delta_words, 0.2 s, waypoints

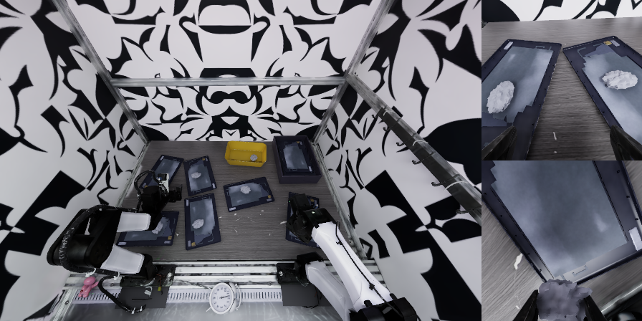R 244 737 199, 11 98 13, 72 1 -69, 42. L -354 749 419, 2 47 88, 100 2 -3, 94. Camera 801, 0 78 62, 100 -1 0

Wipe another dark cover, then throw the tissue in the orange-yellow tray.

R right 1 down 3 near 4 tipnear 2 tipright 1 close 42 L right 0
